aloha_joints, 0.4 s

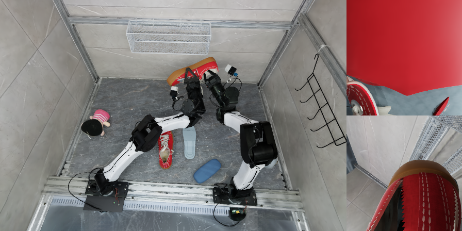R joints 12 101 58 65 -21 69, 484 -138 349, 77 54 35, 53 -23 -82, 0. L joints -51 147 118 77 -60 -63, 486 -65 319, 89 28 36, -42 16 89, 86. Camera -174 -27 938, 56 3 -83, 6 -100 0
[-0.894, 2.568, 2.061, 1.335, -1.054, -1.096, 0.92, 0.214, 1.768, 1.018, 1.133, -0.374, 1.205, 0.00]

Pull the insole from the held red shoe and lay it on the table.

[-0.894, 2.570, 2.062, 1.345, -1.041, -1.096, 0.48, 0.215, 1.715, 0.991, 1.007, -0.355, 1.197, 0.00]
